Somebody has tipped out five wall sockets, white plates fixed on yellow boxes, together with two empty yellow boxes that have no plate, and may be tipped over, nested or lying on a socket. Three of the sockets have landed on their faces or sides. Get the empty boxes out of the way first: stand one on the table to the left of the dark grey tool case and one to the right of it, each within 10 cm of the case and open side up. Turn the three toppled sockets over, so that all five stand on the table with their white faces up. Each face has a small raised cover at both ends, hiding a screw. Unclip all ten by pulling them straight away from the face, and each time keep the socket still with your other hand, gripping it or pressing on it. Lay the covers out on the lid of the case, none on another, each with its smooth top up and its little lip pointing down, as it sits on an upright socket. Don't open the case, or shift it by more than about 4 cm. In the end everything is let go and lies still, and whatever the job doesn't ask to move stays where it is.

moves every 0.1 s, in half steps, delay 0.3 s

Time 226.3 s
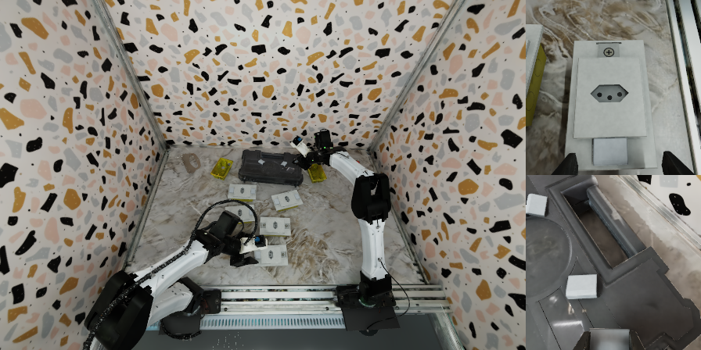C552 R544697424442571540559502581026 L501699310570571503504500400056

R491500507502500505500 L503492508
R491494507502500505515 L504494506
R493494506502500505515 L502496505
R493494506502500505510
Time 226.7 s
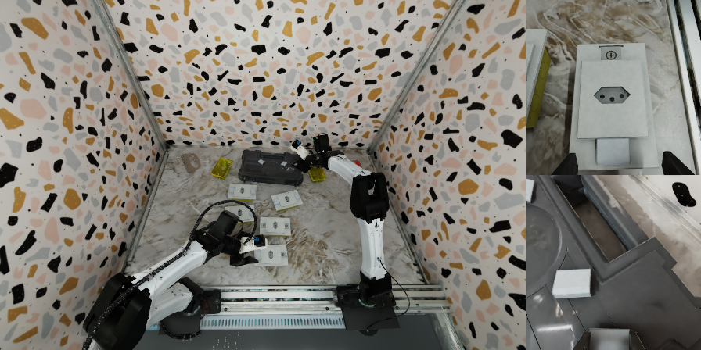C552 R544702425442571540559502580026 L501698310571570504504502400056

R495494507502500505500
R493494506502500505500
R493494506504500506500
R493494506504500506500
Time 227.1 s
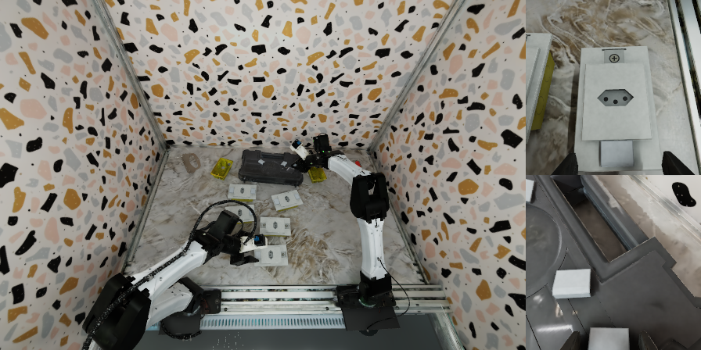C552 R544702425442571540559503580040 L502698311572570505505503400056

R494496504
R503480497497500501500
R511462487494500498500
R509440482494502500500
R505416481495502502500
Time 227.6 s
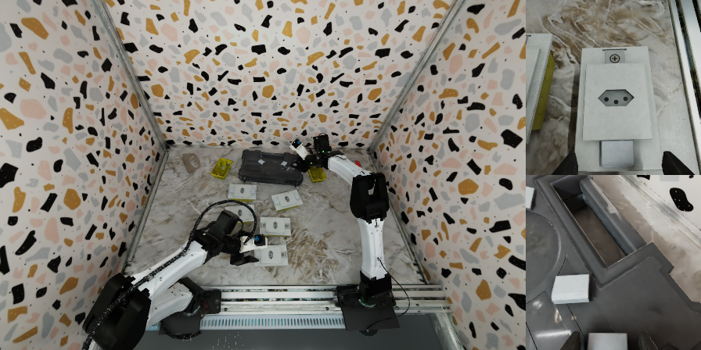C552 R543701425441569542560503580040 L502698311572570505505503400056

R485414468494506510500
R464414456492508516500
R432418426485512522460
R403432402476512527460
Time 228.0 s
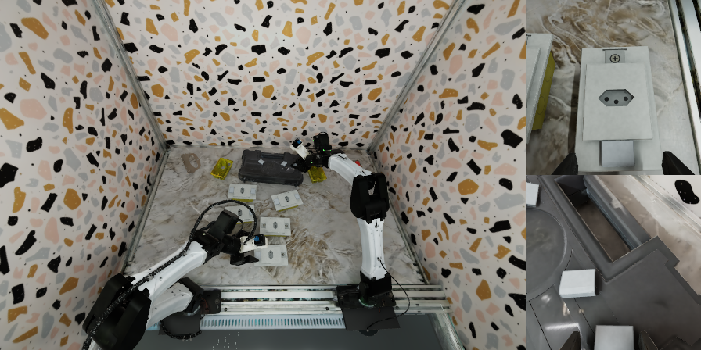C552 R543700423442572538560507579040 L502698311572570506505503400056

R386446380469512531482
R387448376467512530500
R404450372465516529500
R413450371465518529500
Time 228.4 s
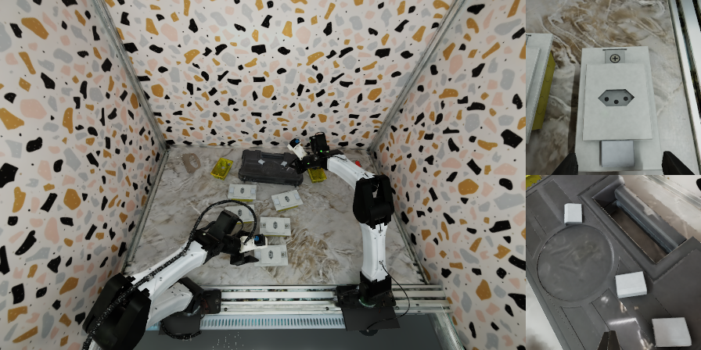C552 R534695412437570534564521574000 L502698311572570506505503400056

R424452365462518526500
R427456362462518526500
R439462360459518523500
R447468355458518520500
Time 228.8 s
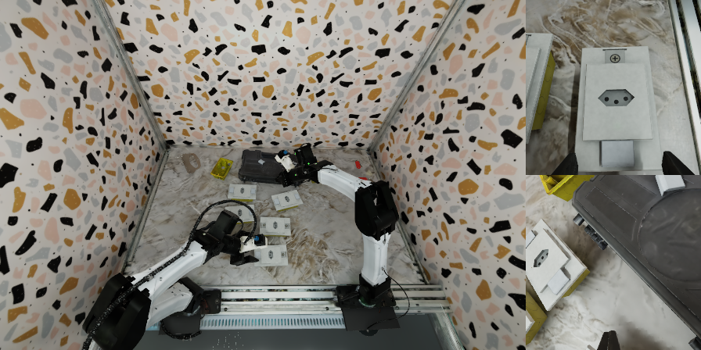C552 R518695390431569522564543564000 L502698311572570506505503400056

R459472353457518517500
R466476351457518516500
R477482349456520513500
R486486350454520512500
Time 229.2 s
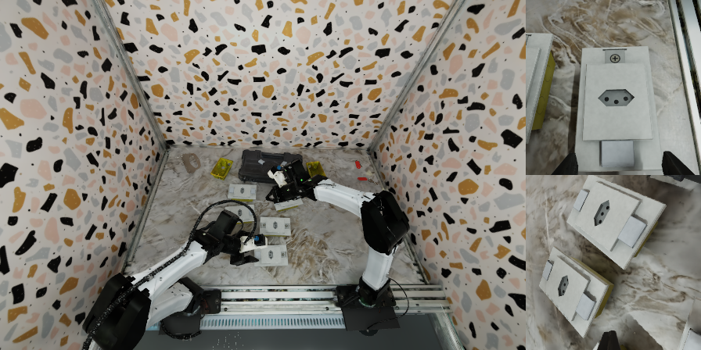C552 R508695365427568510564561547000 L502698311572570506505503400056

R497492353456520508500
R504496358457518507500
R508496376462514504500
R510496392468512505500
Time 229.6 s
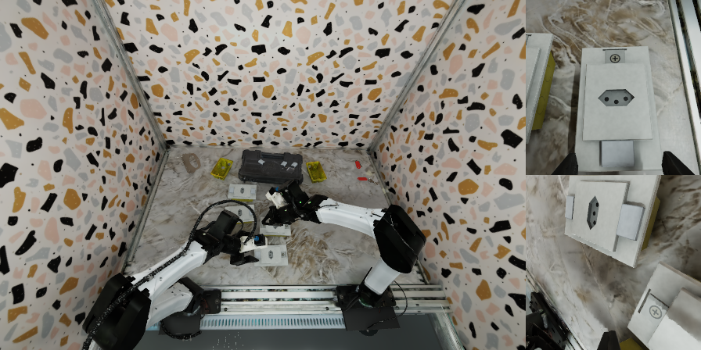C552 R505697339426567498565572525000 L502698311572570506505503400056

R510496426480508503500
R512498449489504500500
R504490478
R501488492
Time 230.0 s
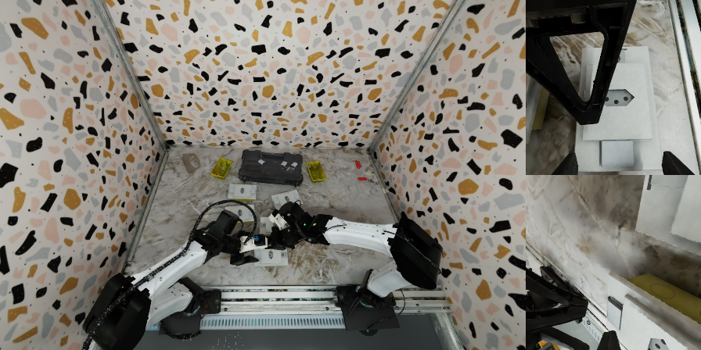C552 R507700317427567488567574506000 L502698311572570506505503400056

R501484498506502502500
R500484500507500503500
R500484500507500503500
R502486501507500503500
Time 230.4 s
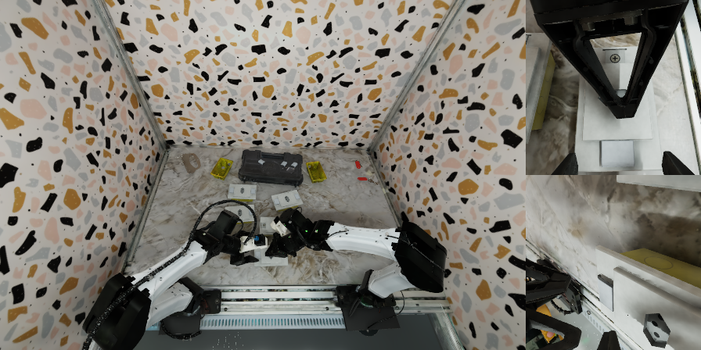C552 R508701313427567486568574500000 L502698311572570505505503400056

R501490503506500502500
R501496503
hold
hold
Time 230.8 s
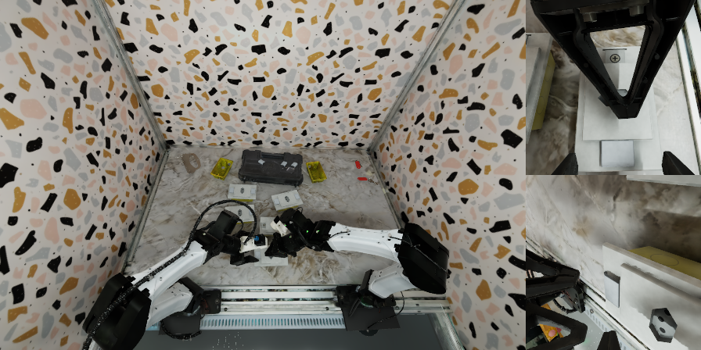C552 R508700312426566487567574501000 L502698311572570505505503400056

hold
hold
hold
R497518501502500501500 L507514505503500499500
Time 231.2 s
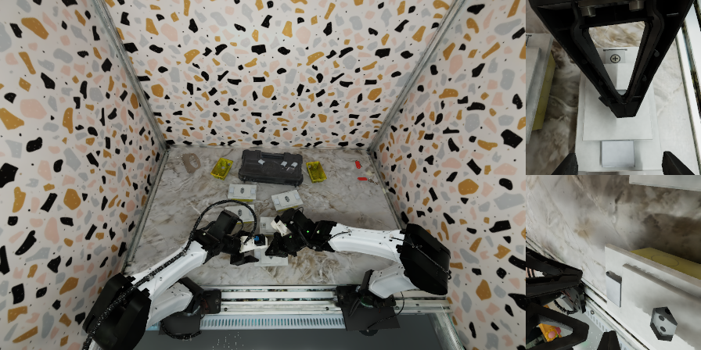C552 R508699313426566488567574502000 L502698311572570506505503400056

R494534504503500503500 L515526510
R497546503502500501500 L514536508
R499552502499500497500 L508542501
R497536501 L501542492502502501500
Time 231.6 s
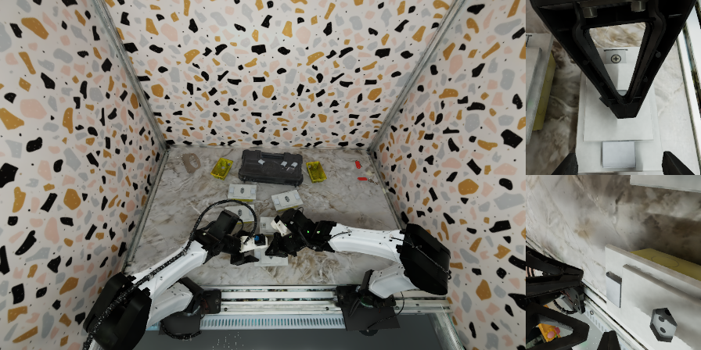C552 R508700313426566488566575503000 L502698312572569506505503400056

R497522501 L498540489499502502500
R495518502 L492536486499502504500
R497522501 L487534484497500507500
R535550488493502480500 L489526485498500506500
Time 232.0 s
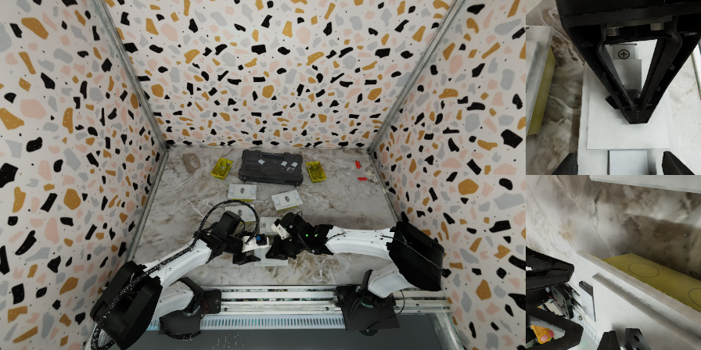C552 R509706312427567488567574502000 L503703313572569506506503400056

R572574475487504461500 L490522487
R610602459481508439500 L492520488
R646628446473510421500 L492520488
R676652434467512403500 L492520488
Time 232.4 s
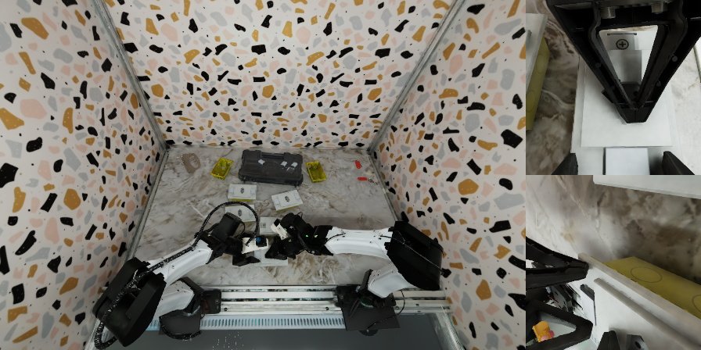C552 R508706313426566488566575504000 L503705313571570505506502400056

R709678423460514388500 L492520488
R706676424460514388500 L490520487498500506464
R702670424461514390500 L490518487497500507464
R699664425462514393500 L488520487495500507480
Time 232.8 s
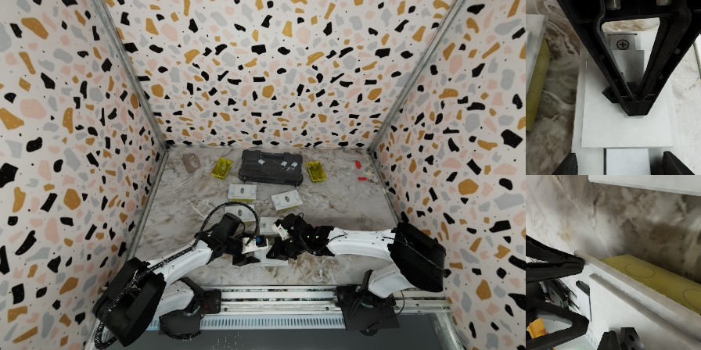C552 R510706312427567490567574505000 L503705313572569506506503400056

R699664425462514393500 L488520493499498508495
R699664425460514394500 L487520495498498510495
R699662425460514394500 L487520495498496510495
R700664424460514394500 L496500494499500502505
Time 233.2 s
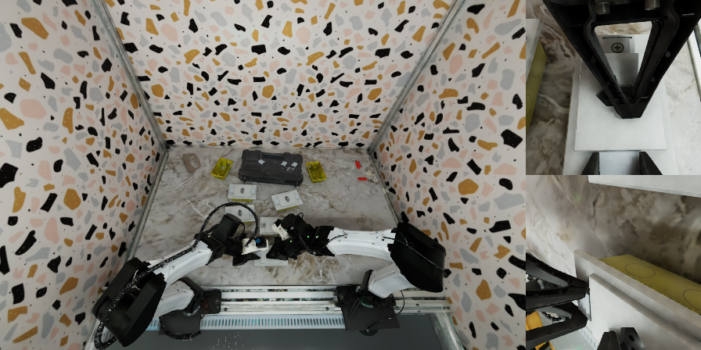C552 R510706312427568490567574505000 L503705312573568505505502400026

R699664425460514394500 L507482494500504496500
R699664425460514394500 L516460502506506490500
R700664424460514394500 L526438510512508481500
R700664424460514394500 L526436517514506482500
R699664425460514394500 L524434522517504483500
R699664425460514394500 L524434522517504483500
R699664425460514394500 L524436522517504483500
R699664425460514394500 L524438520515504482500
R699664425460514394500 L524440520515506482500
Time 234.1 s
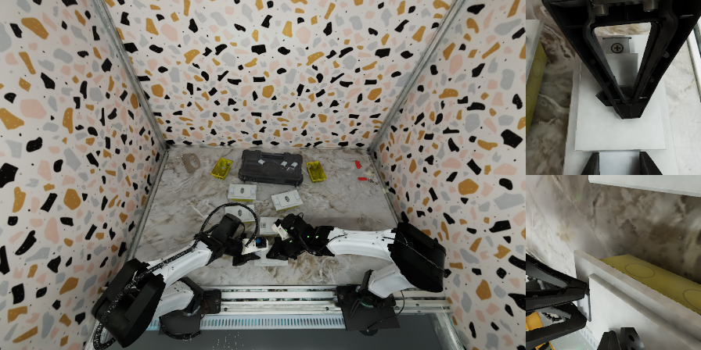C552 R510706312427568490567574505000 L503705312573568505505503400026

R700662424460514394500 L523448518513506484500
R700664424460514394500 L519460512510506487500
R699664425460514394500 L515468506506504490500
R699664425460514394500 L510480502505504493500
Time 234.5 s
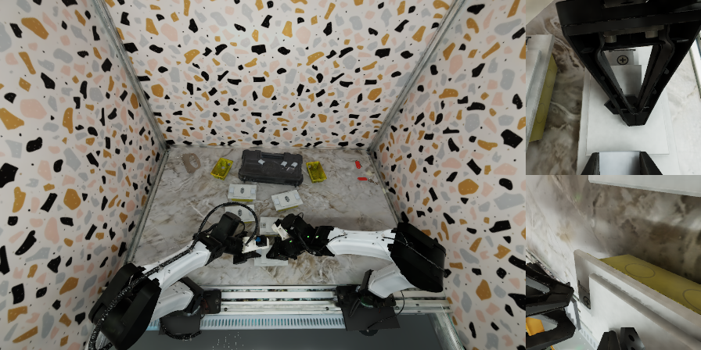C552 R510706312427568490567574505000 L504701313574566508504506400026

R700664424460514394500 L504490500
R699662425460514394500
R699664425460514394500
R699664425460514394500
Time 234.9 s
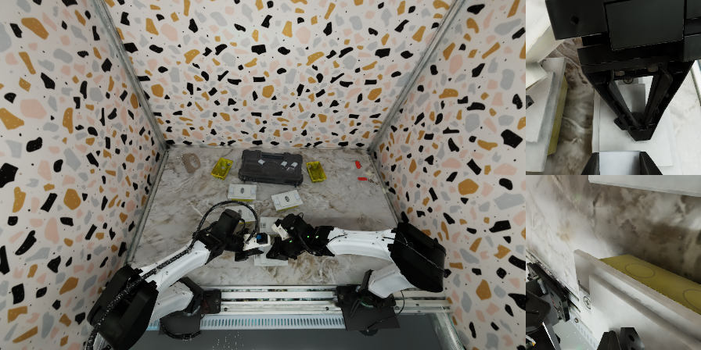C552 R510706312427568490567574505000 L506697314578563508503509400026

R700664424460514394500
R645614443470510424500 L484502502497502501500
R590566462478506453500 L471502504494506500500
R536528484486502480500 L467496530490498503500
R480490503493498506500 L473494547489492506500
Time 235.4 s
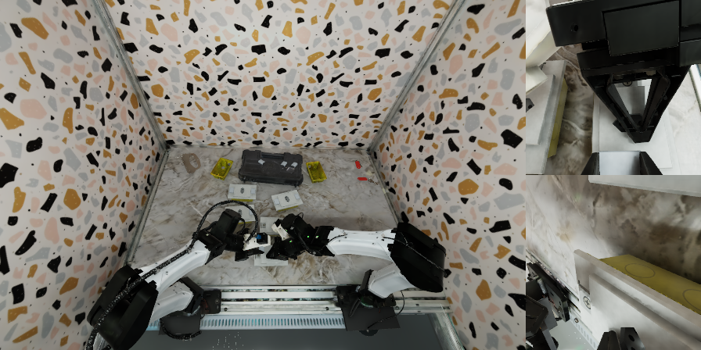C552 R510706312427568490567574505000 L506697314578562508502510400026

R484476502491498505500 L488488581487482510500
R495462502490498503500 L496482608486474514500
R499450504495498502500 L501478629486470514500
R504446501499496504500 L501478640483466515500
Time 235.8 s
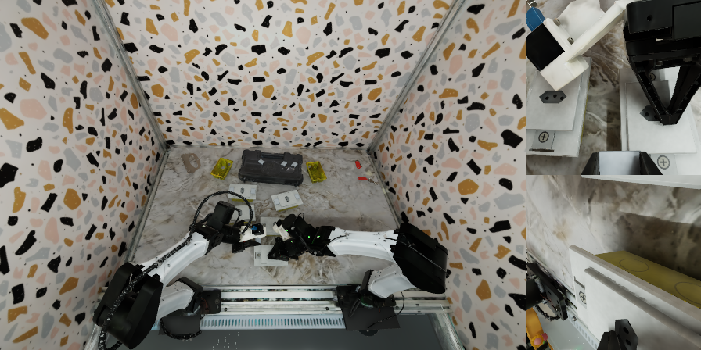C552 R511706312428568490568573504000 L503693323578561511506510401026

R502460511510484502500 L493488643482464514500
R498480521520472499500 L491496645480462514500
R490486541539452500500 L484506644480462514500
R486490559552438499500 L482512645480460514500
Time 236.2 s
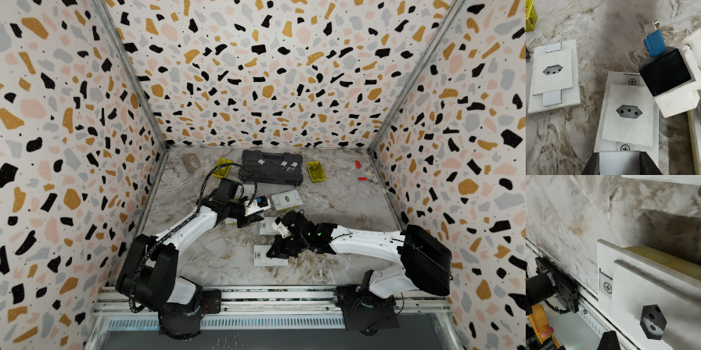C552 R509700312427567488567574506000 L506685345575563520517511402026

R479492576563428499540 L475522647480460512500
R476492583568422501540 L469530649480458512500
R476498583571418500540 L461542648479458511500
R479506582569416499517 L457548648479456509500
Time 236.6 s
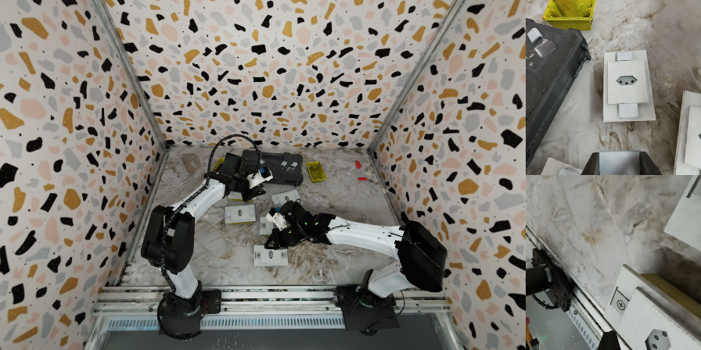C552 R507696320428568488561571535007 L507680371570565530532509406026

R479510582569414499510 L448558643479456509500
R477512581567414498500 L443566641480456507500
R477516581565418500500 L439574629480456507500
R478522579560420500500 L436578619483458506500
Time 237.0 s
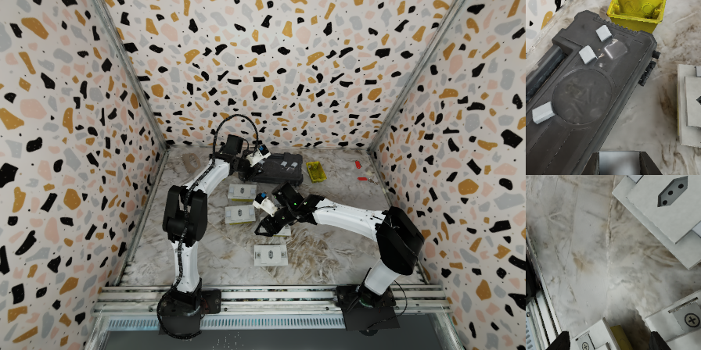C552 R501694335432572488539550577055 L505681398563566540548507412026

R481526570549432500500 L445574592485466505500
R485530561539442498500 L453566576490472505500
R489526539522460498500 L468570550494480504500
R492520525511474498500 L479578532497486503500
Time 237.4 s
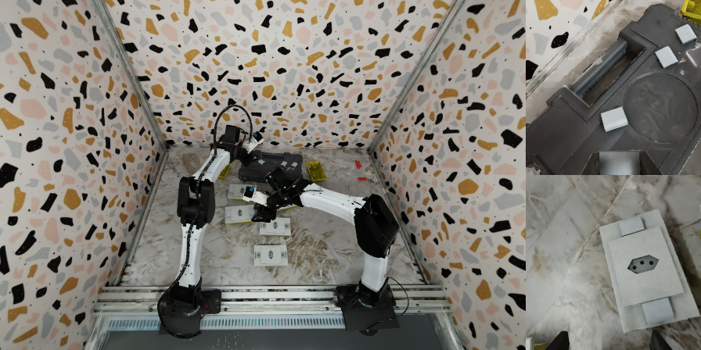C552 R495694351435575489505518598055 L498687421556567549562506422026

R499516508501486498500 L484582513494490504500
R504514501494492498500 L484588502490490505500
R507514498491496496500 L488572497488492504500
R507516498488498497500 L493552495490494503500
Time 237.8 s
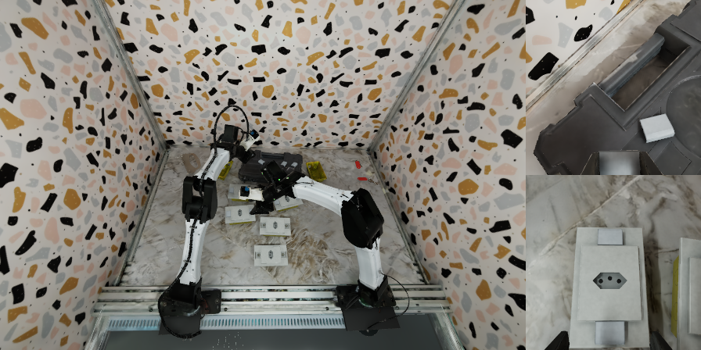C552 R492696358437577490485500599055 L495692429553567553567506426026

R507516498488500497500 L493538497493494502514
R507516498486502497500 L493536497493494502514
R505514498488502497500 L493538495490494503510
R503508497492502499500 L493534497492494503500
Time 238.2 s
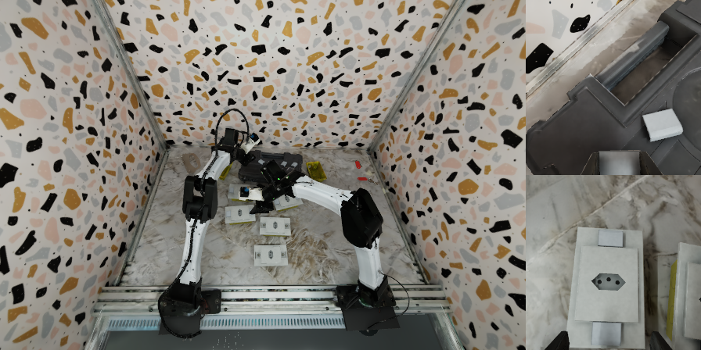C552 R492696359437577490482498598055 L495697428552567552567505426028

R500502496 L493534497493494502500
L493534497493494502500
L493532497492494503500
L494524498495496502500
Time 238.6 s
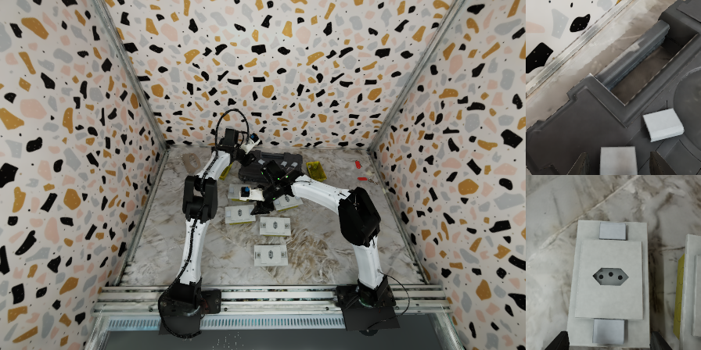C552 R493698358438578487482502598055 L495697428552567552567505426040

L490496494493496502500
L484472485490496503500
L489446479490496492500
L494416478492496482500
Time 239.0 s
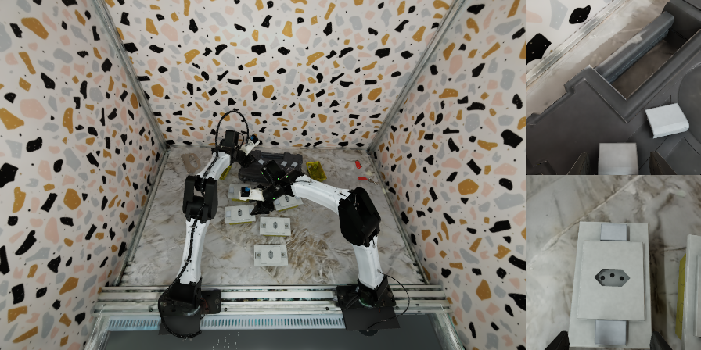C552 R493698358438577486482503598055 L495699428551569551568503427040

L497404469493490463500
L502392456493484446500
L501400427486482437461
L502408417484482431460
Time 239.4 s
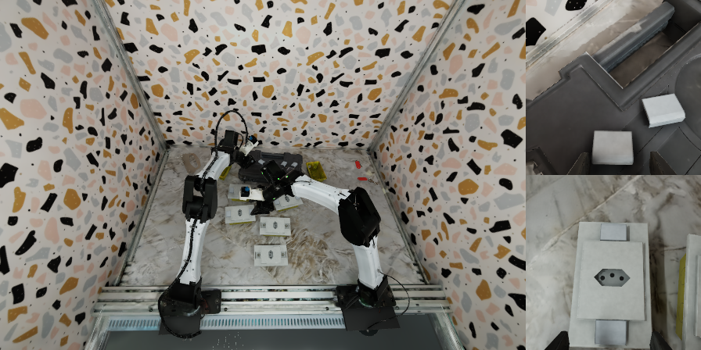C552 R493698358438577486483504598055 L494700426552571548571496429040

L502422397478484431482
L500434384475486432500
L500440369472488435500
L500444358471490437500
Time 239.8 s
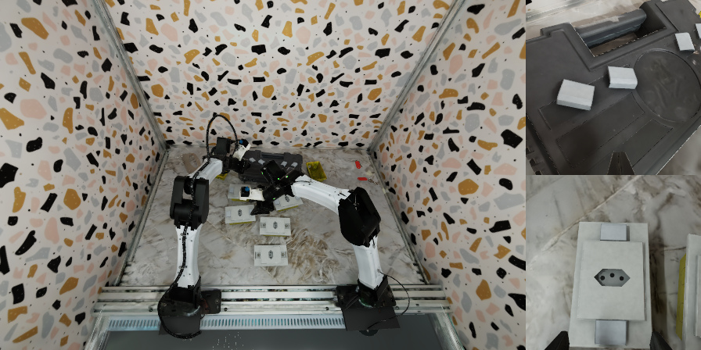C552 R493698358438577486483504598055 L492696412563564544574467442000

L501450350472492440500
L500456347472494444500
L500464363478498453500
L500468380481500460500
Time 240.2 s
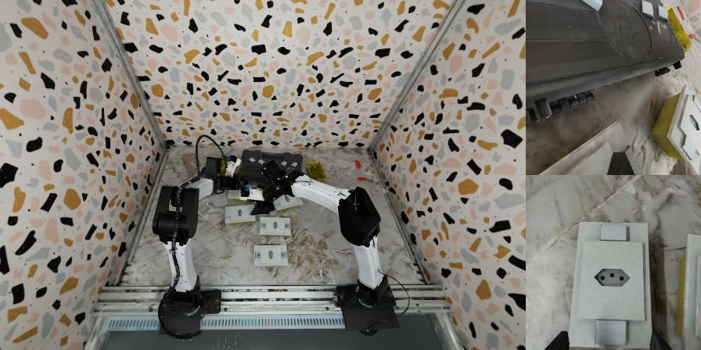C552 R493698358438577486483504598055 L489697388575554538566436462000

L501476415487500473500
L499484437491500484500
L502480468498502489500
L501478486503502493500
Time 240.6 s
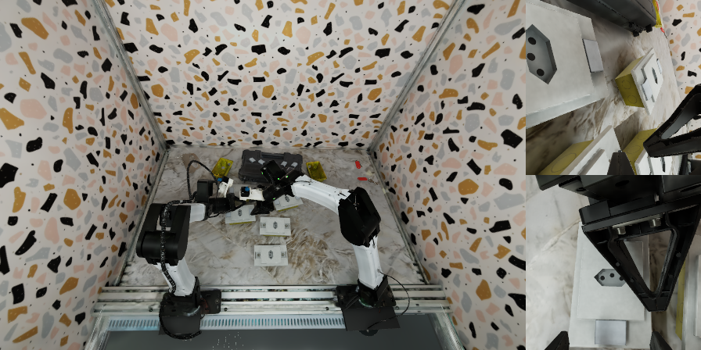C552 R493698358438577486483504598055 L488699365583545534553418479000

L502474494507504494500
L501474496507504494500
L502476494507504494500
L502476494507504494500
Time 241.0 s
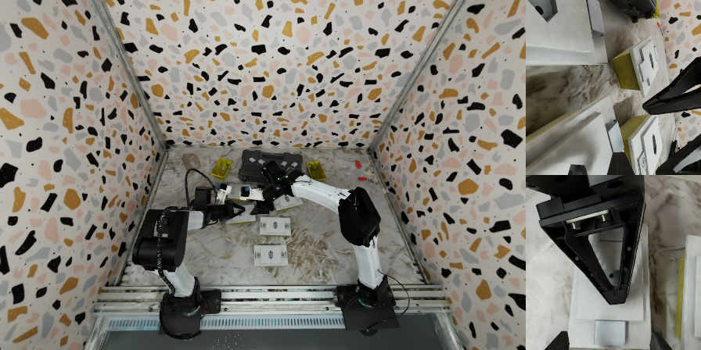C552 R492698358438577487483503598055 L488700360584544533550415484000

L501480496506504496500
L501486498
L501494498
hold
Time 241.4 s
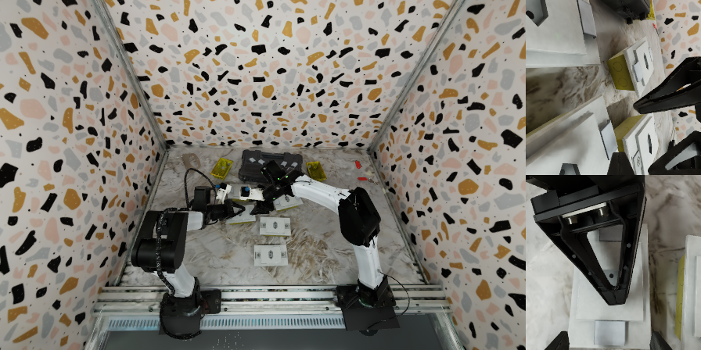C552 R492698358438577487483503598055 L488698359585542533549415483000

hold
hold
hold
R497516507504502501500 L498516506502502501500
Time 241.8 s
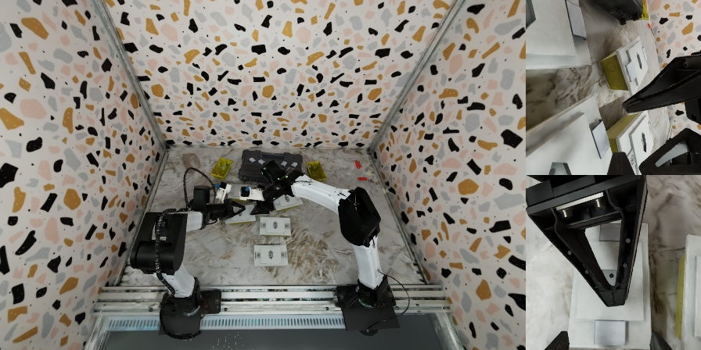C552 R493698358438577487483503598055 L488696359586540533548414481000

R492530516507506503500 L496532511504504501500
R492540514508506501500 L494544509502504501500
R492540514506506500500 L496554505497502501500
R494536510 L500536506
R497540507501502498500 L501526503
R504540495491502494500 L502524501
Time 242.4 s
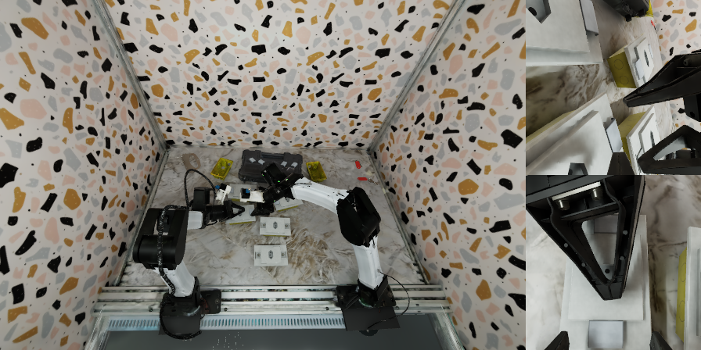C552 R493702359438578490484500599055 L487700359586541532548414481000

R510538487486500492500 L502526501
R508530486488500493500 L493554480484496509500
R507524488489500496500 L484578459468490515500
R507524488490500494500 L475602443454486525500
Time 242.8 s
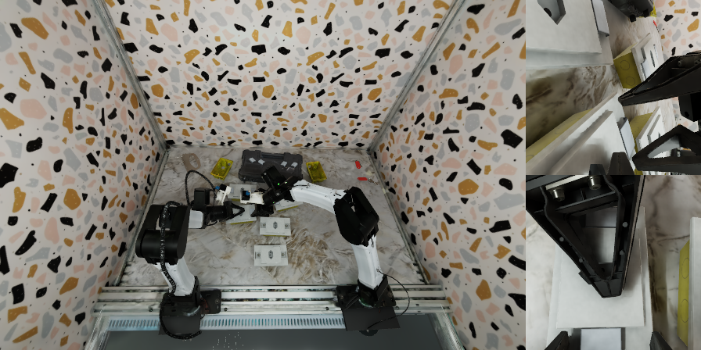C552 R493706360438578491485500599055 L487702360586540532548415480000

R507524488490500494500 L467628425438480532500
R506524485490500494500 L459652409425476539500
R507524488490500494500 L451678390411472547500
R507524488490500494465 L452674393412472545500
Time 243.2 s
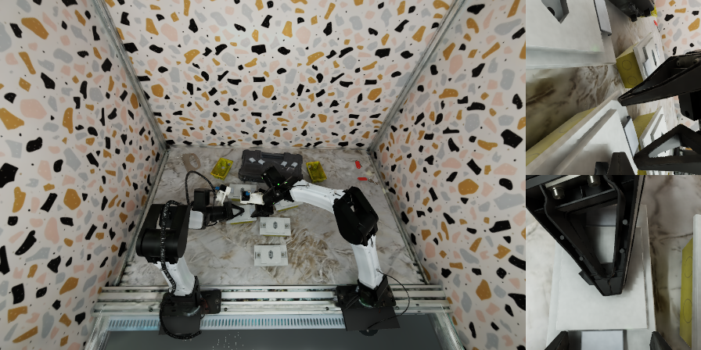C552 R493706360438578491485500599055 L486703360585541532548415479000

R507522488490500494465 L453672396412474543500
R506520496496502494480 L453672396414474544500
R507520498498502493495 L453672396414474544500
R507520498498502493495 L453672396414474544500
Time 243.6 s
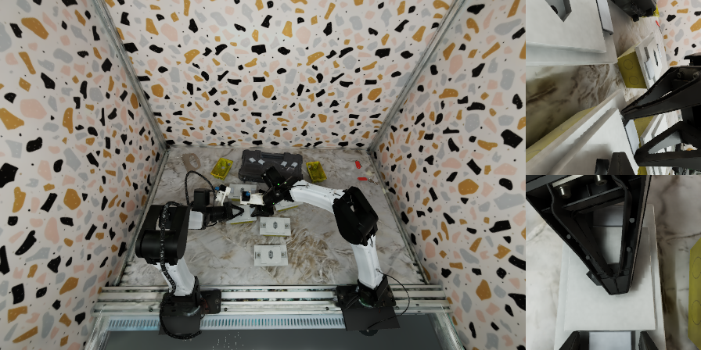C552 R493707359438577488485503599033 L486703360585541533549415480000

R507520498498502493495 L453672396414474544500
R504506506503502497505 L453672396414474544500
R499494513508502501500 L453672396414474544500
R487464516511500511500 L453672396414474544500
R475434520514498518500 L453672396414474544500
R470416522517498524500 L453672396416474544500
R464398527519496529500 L453672396414474544500
R466398525518496526500 L453672396416474544500
R466400521516496526500 L452672397416474544500
R467400519516496526500 L453672396416474544500
R466400521516496526500 L452672397416474544500
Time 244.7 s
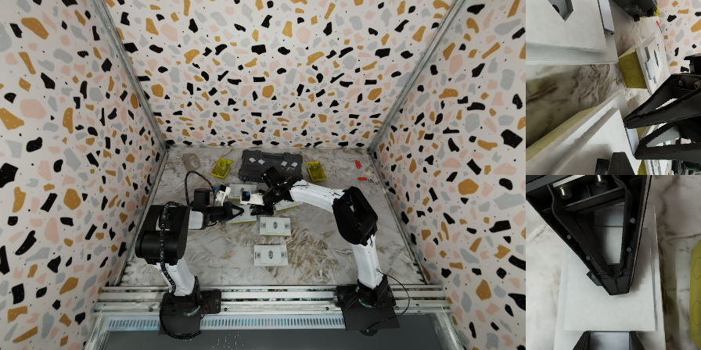C552 R493707359438577487484504599026 L486703360585542533549415480000

R466400521516496526500 L452672397416474544500
R465400518518496526500 L452672397416474544500
R465400518517496528500 L452672397416474544500
R467404519518496526500 L453672396416474544500
